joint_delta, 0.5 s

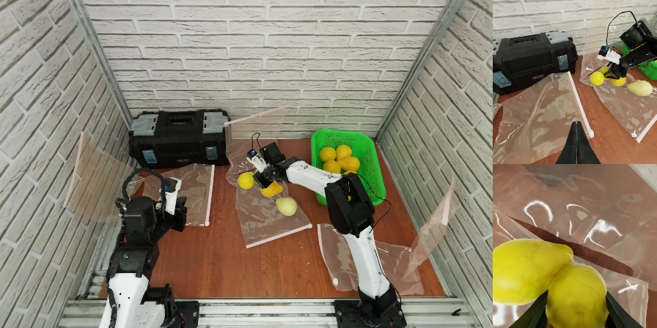R joints 32 132 102 -25 0 -15, 491 -3 43, 48 29 -83, 69 -71 14, 54. L joints 1 36 34 -23 19 9, 266 252 228, 86 -31 -41, -34 -94 -1, 0. Camera -127 67 883, 63 -1 -78, -1 -100 0

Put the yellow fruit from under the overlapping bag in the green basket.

R500421564340500497495
